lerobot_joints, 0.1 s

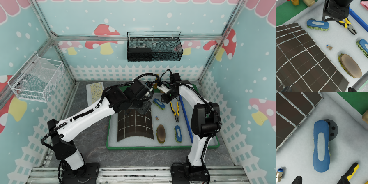R joints 10 112 92 -49 -14 -33, 442 -195 125, 30 28 -91, 69 -73 0, 46. L joints -56 97 106 -59 -10 -12, 274 -37 299, 50 -40 -77, -63 -78 0, 64. Camera -126 -7 878, 64 0 -77, 2 -100 2
{"right_j1.pos": 9.7, "right_j2.pos": 112.0, "right_j3.pos": 92.0, "right_j4.pos": -49.5, "right_j5.pos": -13.8, "right_j6.pos": -32.7, "right_grip.pos": 50, "left_j1.pos": -56.1, "left_j2.pos": 97.1, "left_j3.pos": 105.6, "left_j4.pos": -59.4, "left_j5.pos": -10.4, "left_j6.pos": -11.9, "left_grip.pos": 69}

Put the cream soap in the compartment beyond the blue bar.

{"right_j1.pos": 10.7, "right_j2.pos": 116.6, "right_j3.pos": 89.7, "right_j4.pos": -42.9, "right_j5.pos": -13.9, "right_j6.pos": -32.1, "right_grip.pos": 69, "left_j1.pos": -56.1, "left_j2.pos": 97.1, "left_j3.pos": 105.6, "left_j4.pos": -59.4, "left_j5.pos": -10.4, "left_j6.pos": -11.9, "left_grip.pos": 69}
